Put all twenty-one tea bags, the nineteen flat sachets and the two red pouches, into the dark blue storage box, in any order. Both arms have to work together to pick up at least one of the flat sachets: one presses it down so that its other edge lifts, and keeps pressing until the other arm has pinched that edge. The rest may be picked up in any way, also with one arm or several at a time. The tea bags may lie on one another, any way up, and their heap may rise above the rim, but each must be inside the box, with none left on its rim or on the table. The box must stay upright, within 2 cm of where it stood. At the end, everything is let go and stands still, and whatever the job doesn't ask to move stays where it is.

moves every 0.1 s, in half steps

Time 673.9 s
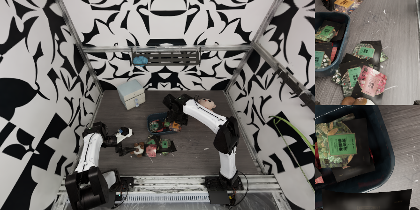C551 R529687364509598519597496477076 L467676328587546520523499403087

R441498605496412505500
R458534561495436504500
R470564535495458504500
R476584512495476504500
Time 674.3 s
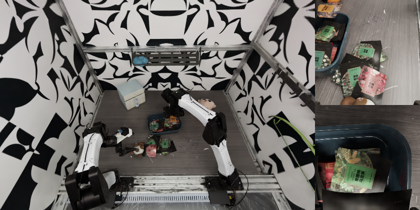C551 R524693379504598518599494510076 L467676328586546520523499403087

R474592508497486508500
R473576510502490511500
R472558512503494512500
R469528515505496514500
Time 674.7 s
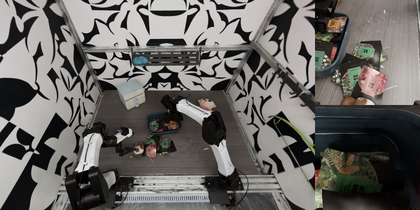C551 R524706378505599516599492514076 L467676328586546520523499403087

R469508515505496514500
R475500511503498512500
R479502505502498511500
R482502501500498510500
